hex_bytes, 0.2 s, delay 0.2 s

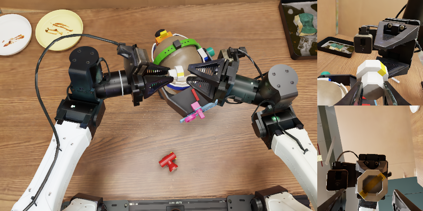R 63 563 270, -96 -3 29, -8 98 -16, 47. L 3 562 268, 97 11 23, 24 -17 -96, 21. Camera 888, -3 94 33, 100 3 0

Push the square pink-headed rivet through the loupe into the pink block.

8067F97FA8008008007DC800800800800800800FFF
